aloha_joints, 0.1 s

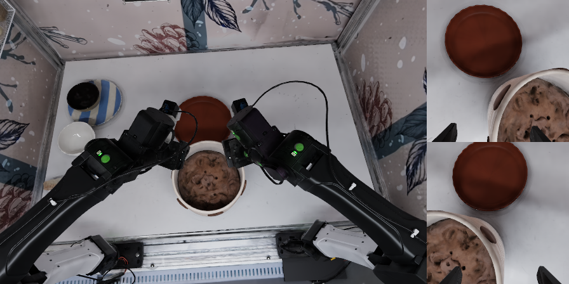R joints 44 77 75 -58 9 25, 255 -96 220, 45 23 -86, 29 -95 -10, 67. L joints -43 79 76 -53 -4 -19, 263 71 221, 43 -32 -84, -43 -90 12, 67. Camera 27 -23 840, 36 -1 -93, -6 -100 -1
[-0.751, 1.385, 1.318, -0.922, -0.072, -0.331, 0.73, 0.762, 1.351, 1.308, -1.012, 0.162, 0.444, 0.73]

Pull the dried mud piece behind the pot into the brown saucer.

[-0.548, 1.624, 1.538, -1.126, 0.258, -0.468, 0.74, 0.520, 1.585, 1.513, -1.199, -0.233, 0.498, 0.74]
